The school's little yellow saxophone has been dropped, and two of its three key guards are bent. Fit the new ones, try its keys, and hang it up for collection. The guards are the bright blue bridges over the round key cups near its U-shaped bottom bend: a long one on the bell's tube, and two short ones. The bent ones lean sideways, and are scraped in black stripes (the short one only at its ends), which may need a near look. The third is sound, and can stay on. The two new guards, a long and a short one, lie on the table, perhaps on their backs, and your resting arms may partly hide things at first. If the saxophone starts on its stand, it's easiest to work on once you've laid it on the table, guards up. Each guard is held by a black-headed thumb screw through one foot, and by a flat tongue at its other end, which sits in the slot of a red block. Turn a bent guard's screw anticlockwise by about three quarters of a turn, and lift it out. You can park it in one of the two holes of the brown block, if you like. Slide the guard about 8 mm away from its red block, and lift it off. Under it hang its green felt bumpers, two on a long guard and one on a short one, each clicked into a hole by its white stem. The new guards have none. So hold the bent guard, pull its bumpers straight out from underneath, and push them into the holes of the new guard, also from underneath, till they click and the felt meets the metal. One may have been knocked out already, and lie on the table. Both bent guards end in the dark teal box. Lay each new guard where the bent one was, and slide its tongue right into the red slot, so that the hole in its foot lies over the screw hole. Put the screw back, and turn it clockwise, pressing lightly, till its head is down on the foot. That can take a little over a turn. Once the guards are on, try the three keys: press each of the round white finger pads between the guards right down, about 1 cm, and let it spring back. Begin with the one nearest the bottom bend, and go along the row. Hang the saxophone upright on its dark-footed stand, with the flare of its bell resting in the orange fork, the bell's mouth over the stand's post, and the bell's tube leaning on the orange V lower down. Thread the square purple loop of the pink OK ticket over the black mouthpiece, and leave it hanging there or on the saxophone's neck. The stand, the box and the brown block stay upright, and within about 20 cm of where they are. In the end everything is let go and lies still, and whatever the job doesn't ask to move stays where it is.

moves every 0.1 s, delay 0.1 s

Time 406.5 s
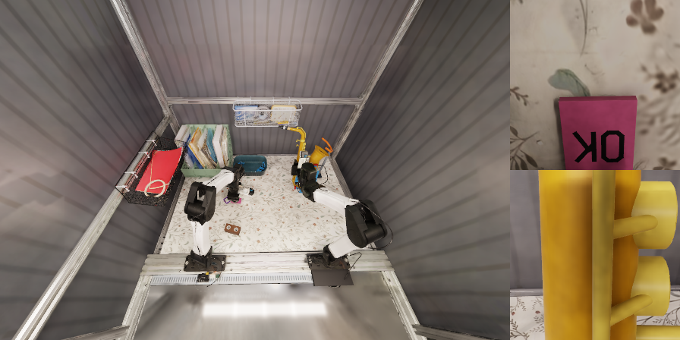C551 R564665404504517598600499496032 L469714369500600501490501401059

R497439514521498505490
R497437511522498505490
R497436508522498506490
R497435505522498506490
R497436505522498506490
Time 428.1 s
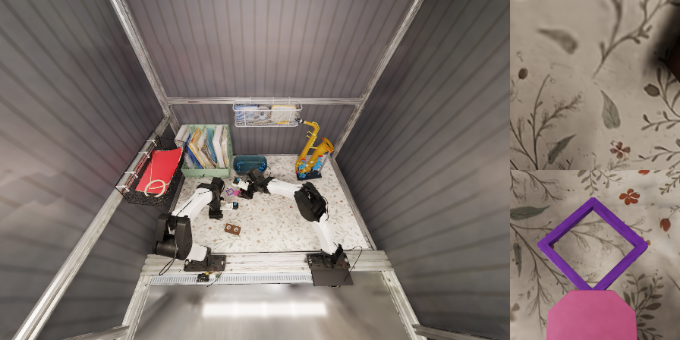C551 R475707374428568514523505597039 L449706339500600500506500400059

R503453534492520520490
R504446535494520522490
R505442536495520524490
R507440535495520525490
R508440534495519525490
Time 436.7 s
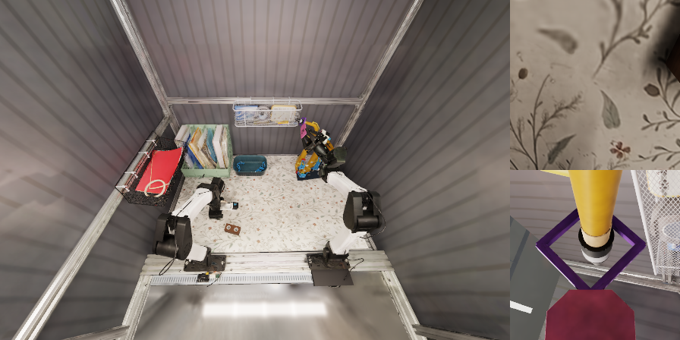C551 R561616407439460569470592527039 L449706339500600500506500400059

R500503502
R500503502
R500503502
R500503502
R500503502
R500503502
R500503502
R500503502
R500503502
R500502502
R500502501
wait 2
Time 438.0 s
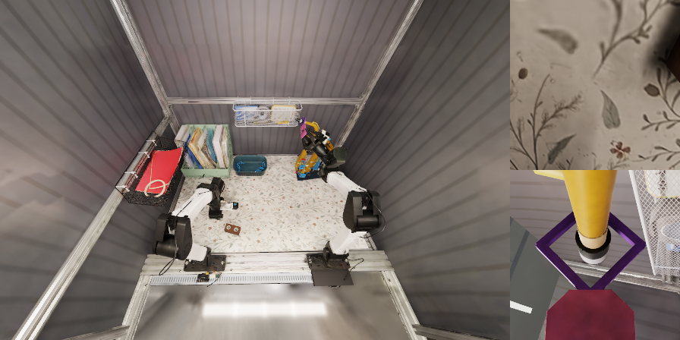C551 R561616408439460569470592526039 L449706339500600500506500400059

hold
R500500500500500499522
R500500500500500499522
R500500500500500499520
hold
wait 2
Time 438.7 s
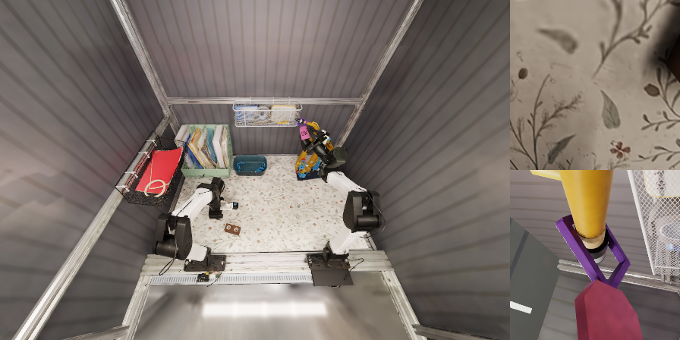C551 R561616408439461569470592526060 L449706339500600500506500400059

hold
hold
R507502492
R512506486
R515507482
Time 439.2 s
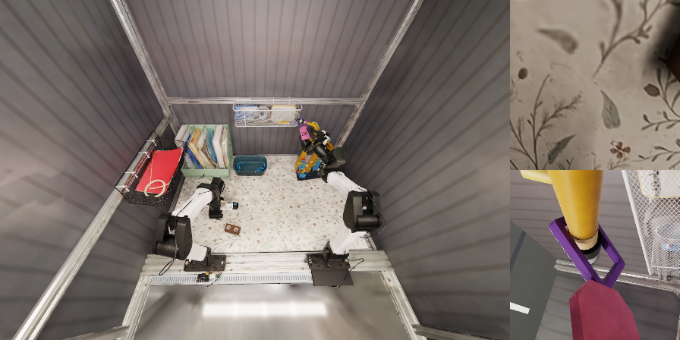C551 R562619408439462569471593525060 L449706339500600500506500400059

R510496481
R506486478506498501500
R504483477506498501500
R505487478505498501500
R505489481505499501500
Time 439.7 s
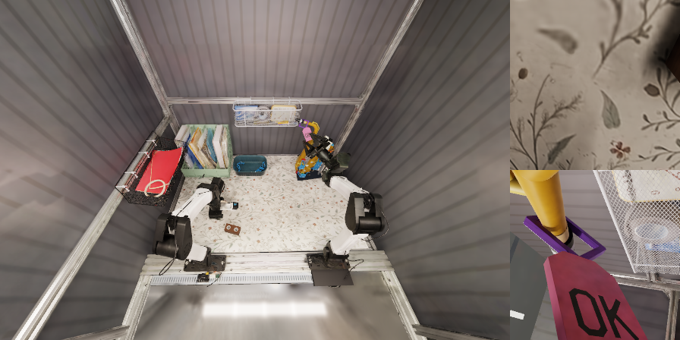C551 R567624404439465571472593522060 L449706339500600500506500400059

R505489483505499501500
R504490484504499501500
R504489483504499501500
R504488484504499501500
R502487486504499501500
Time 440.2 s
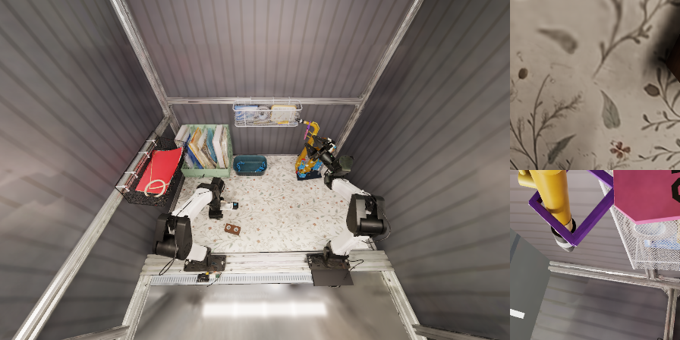C551 R569625402439465571472593523060 L449706339500600500506500400059

R500487488504499501500
R499488489504499501500
R499488490503499502500
R499488490503499502500
R499488491503499501500
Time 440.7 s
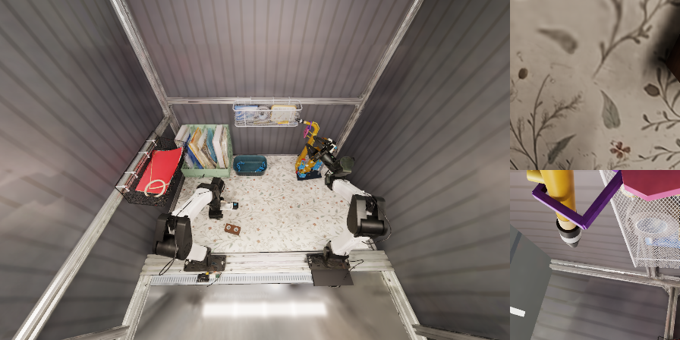C551 R570625401439464570472593523060 L449706339500600500506500400059

R499489492503499501500
R499492495
R499497498
hold
hold
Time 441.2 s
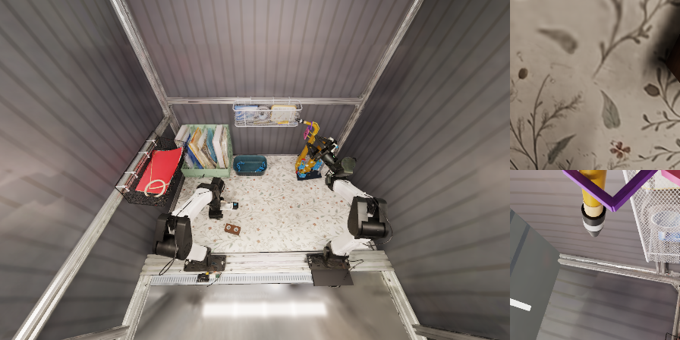C551 R570621398439461569471592526060 L449706339500600500506500400059

hold
hold
hold
hold
hold
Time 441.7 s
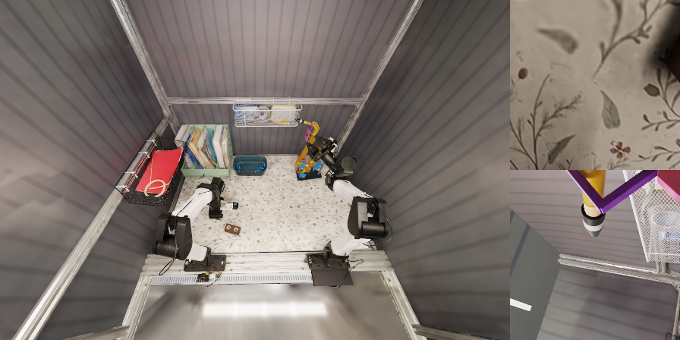C551 R570621398439461569471592526060 L449706339500600500506500400059

hold
hold
hold
hold
hold
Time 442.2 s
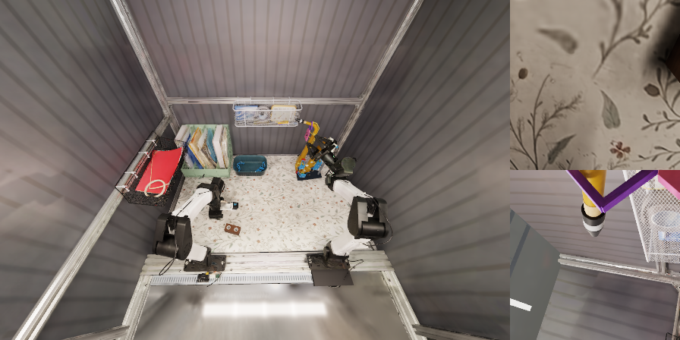C551 R570621398439461569471592526060 L449706339500600500506500400059

hold
hold
hold
hold
hold
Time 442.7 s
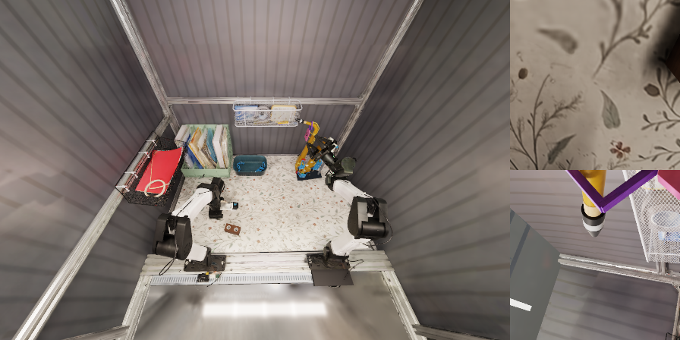C551 R570621398439461569471592526060 L449706339500600500506500400059

done
